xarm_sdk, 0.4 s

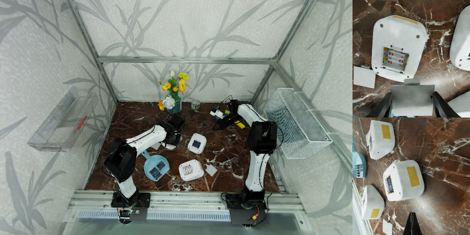R 401 -179 109, -8 65 -75, 59 -58 -57, 0. L 309 89 106, 29 -8 -95, -26 -96 1, 53. Camera -131 60 892, 62 1 -78, 1 -100 0
right.set_servo_cartesian([400.7, -179.4, 109.2, -142.9, -19.6, 31.2])
right.set_gripper_position(0)
left.set_servo_cartesian([309.1, 89.4, 106.4, 179.7, -17.6, -15.1])
left.set_gripper_position(465)

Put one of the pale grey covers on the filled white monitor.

right.set_servo_cartesian([400.7, -179.3, 109.3, -142.8, -19.6, 31.1])
left.set_servo_cartesian([298.2, 33.4, 120.8, 180.8, -21.0, -16.6])
left.set_gripper_position(414)
